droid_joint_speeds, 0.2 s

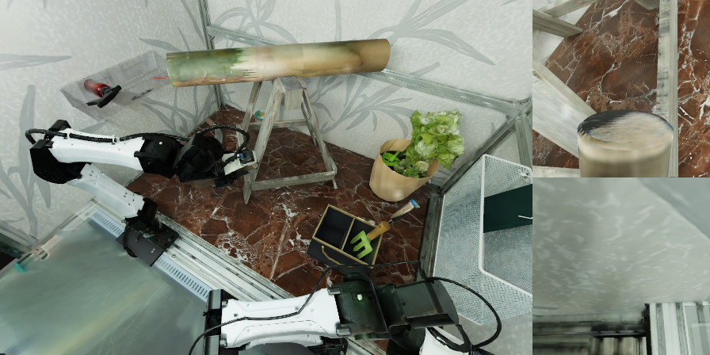R joints -56 32 44 -52 24 26, 56 -505 227, 7 -79 -60, -99 0 -11, 46. L joints -60 67 60 -32 -34 12, 241 56 259, 78 -30 -55, -59 -63 -50, 34. Camera -117 -236 782, 54 32 -78, 51 -86 0

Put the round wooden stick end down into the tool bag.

[-0.01, 0.01, 0.00, -0.01, -0.01, 0.00, 0.50, -0.28, 0.56, 0.88, -0.11, 0.32, -0.19, 1.00]
